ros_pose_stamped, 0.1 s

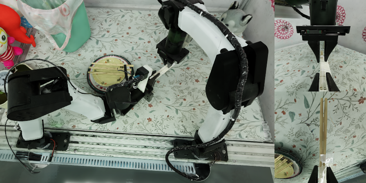R 301 -167 140, -5 4 -100, -64 -77 0, 13. L 241 -117 150, 76 -65 0, -65 -76 0, 13. Camera -98 -76 717, 43 3 -90, 6 -100 -1
right_pose: {position: {x: 0.3006, y: -0.1672, z: 0.1403}, orientation: {x: -0.939, y: 0.342, z: 0.030, w: 0.009}}
right_gripper: {position: 0.0129}
left_pose: {position: {x: 0.2408, y: -0.1169, z: 0.1498}, orientation: {x: 0.664, y: -0.241, z: 0.664, w: 0.245}}
left_gripper: {position: 0.0126}

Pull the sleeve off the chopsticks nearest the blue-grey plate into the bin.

right_pose: {position: {x: 0.2874, y: -0.1591, z: 0.1411}, orientation: {x: -0.937, y: 0.345, z: 0.049, w: 0.016}}
right_gripper: {position: 0.0000}
left_pose: {position: {x: 0.2399, y: -0.1171, z: 0.1459}, orientation: {x: 0.667, y: -0.249, z: 0.659, w: 0.242}}
left_gripper: {position: 0.0000}
